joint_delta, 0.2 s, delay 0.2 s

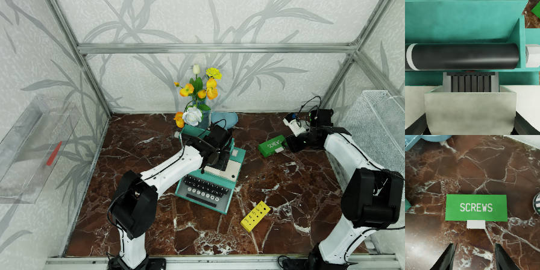R joints -5 106 84 -37 -18 -27, 459 -292 126, 50 26 -83, 46 -89 -1, 49. L joints -39 108 89 -43 -10 -17, 372 32 128, 44 -17 -88, -36 -93 0, 80. Camera -79 74 873, 61 0 -79, 0 -100 0

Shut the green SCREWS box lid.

R498494500498499499501 L500500500499500500490
